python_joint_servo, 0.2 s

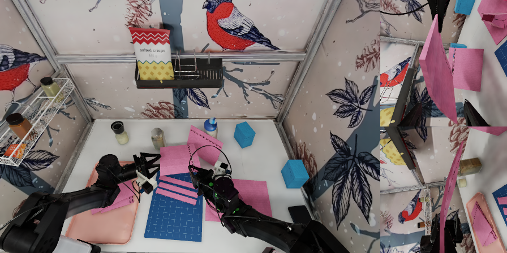R joints 44 74 26 42 4 95, 297 -40 213, 76 64 -10, -14 1 -99, 2. L joints -14 86 29 51 48 86, 332 92 198, 47 -88 -8, -16 0 -99, 55. Camera -86 -64 875, 67 4 -74, 4 -100 -2
right.servo_j([0.768, 1.289, 0.451, 0.740, 0.069, 1.664])
right.gripper.move(0.002)
left.servo_j([-0.236, 1.493, 0.511, 0.897, 0.846, 1.499])
left.gripper.move(0.055)

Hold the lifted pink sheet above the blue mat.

right.servo_j([0.768, 1.289, 0.451, 0.739, 0.069, 1.664])
right.gripper.move(0.000)
left.servo_j([-0.293, 1.549, 0.561, 0.918, 0.762, 1.490])
